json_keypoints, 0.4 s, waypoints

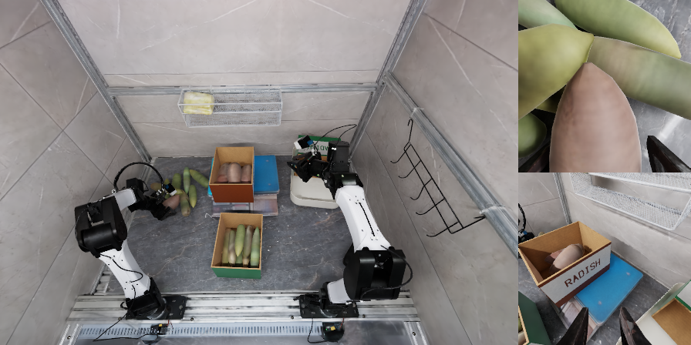R 421 -193 323, 65 67 -37, 72 -69 1, 30. L 407 364 26, 34 -39 -86, -74 -67 1, 82. Camera -109 -72 913, 63 1 -78, -1 -100 -2
{"right": {"points": [343.0, -273.4, 367.6, 402.4, -175.8, 323.1, 438.8, -210.7, 323.6]}, "left": {"points": [366.6, 411.1, 128.6, 369.2, 330.3, 26.4, 445.0, 398.2, 25.2]}}

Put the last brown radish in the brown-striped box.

{"right": {"points": [343.0, -273.4, 367.3, 402.2, -175.7, 322.8, 438.5, -210.6, 323.1]}, "left": {"points": [367.6, 410.9, 125.5, 370.0, 330.3, 22.9, 445.7, 399.4, 21.6]}}
